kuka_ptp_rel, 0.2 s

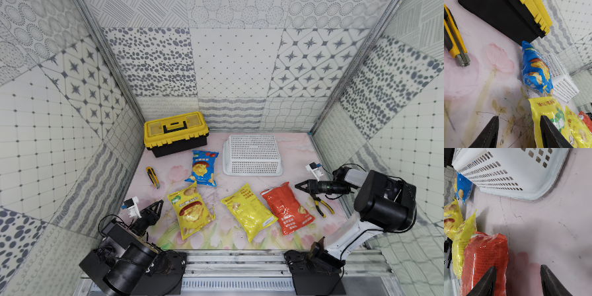R joints -32 108 60 -55 -55 -49, 306 -328 62, 30 76 -57, 32 -65 -69, 48. L joints 60 72 5 7 76 11, 216 352 74, 90 -38 -21, -11 -68 73, 48. Camera -41 61 799, 63 0 -78, 0 -100 0

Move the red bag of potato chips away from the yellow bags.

R: PTP_REL {A1 0.38, A2 1.03, A3 0.34, A4 -0.23, A5 -0.75, A6 3.12}
R: GRIP(48.4)
L: GRIP(49.1)
